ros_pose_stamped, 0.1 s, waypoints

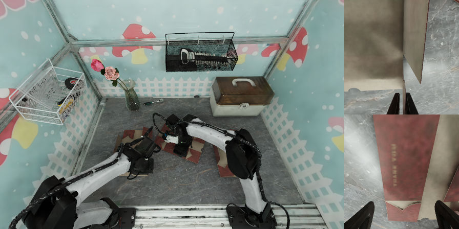R 303 -20 50, 2 -2 -100, 92 -38 3, 82. L 193 170 51, 13 -7 -99, -2 -100 6, 7. Camera -52 41 797, 62 0 -78, -1 -100 0
right_pose: {position: {x: 0.3034, y: -0.0197, z: 0.0496}, orientation: {x: 0.831, y: 0.556, z: 0.002, w: 0.015}}
right_gripper: {position: 0.0819}
left_pose: {position: {x: 0.1932, y: 0.1703, z: 0.0508}, orientation: {x: 0.997, y: -0.008, z: 0.067, w: 0.033}}
left_gripper: {position: 0.0065}

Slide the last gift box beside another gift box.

right_pose: {position: {x: 0.3044, y: -0.0195, z: 0.0479}, orientation: {x: 0.832, y: 0.555, z: 0.005, w: 0.016}}
right_gripper: {position: 0.0824}
left_pose: {position: {x: 0.1931, y: 0.1700, z: 0.0515}, orientation: {x: 0.997, y: -0.009, z: 0.063, w: 0.032}}
left_gripper: {position: 0.0224}
